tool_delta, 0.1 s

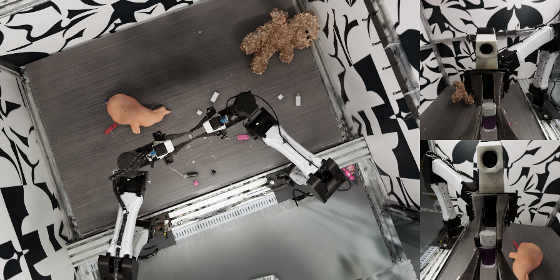R -52 1057 71, -89 3 -45, -45 -8 89, 16. L -70 1040 61, 92 -3 39, 39 10 -91, 17. Camera 1389, 0 100 5, 100 0 0

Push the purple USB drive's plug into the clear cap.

R470507504499495511493 L516503505497502505493
